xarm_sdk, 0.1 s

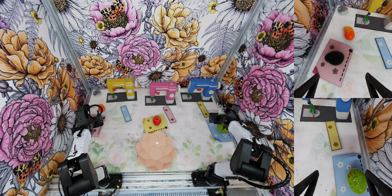R 351 -429 126, 64 -17 -75, -11 -99 12, 94. L 330 412 135, 67 15 -73, 25 -97 3, 94. Camera -136 68 912, 64 -2 -76, -2 -100 0
right.set_servo_cartesian([351.0, -429.0, 125.9, 170.7, -40.2, -0.3])
right.set_gripper_position(850)
left.set_servo_cartesian([329.7, 411.9, 135.0, 177.7, -43.3, 16.3])
left.set_gripper_position(850)

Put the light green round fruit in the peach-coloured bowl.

right.set_servo_cartesian([325.5, -444.9, 114.4, 171.5, -27.7, 0.6])
left.set_servo_cartesian([304.8, 421.5, 130.5, 178.6, -31.7, 14.5])
